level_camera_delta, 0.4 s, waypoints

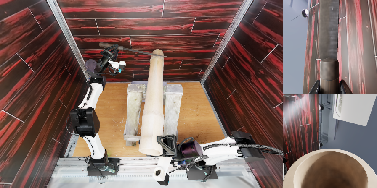R 27 417 125, -67 -74 5, 74 -67 -8, 76. L -146 352 632, 62 -45 64, 1 82 57, 25. Camera 878, -1 78 63, 100 1 0

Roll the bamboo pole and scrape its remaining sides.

R499501500499500498459 L500455545502494505475
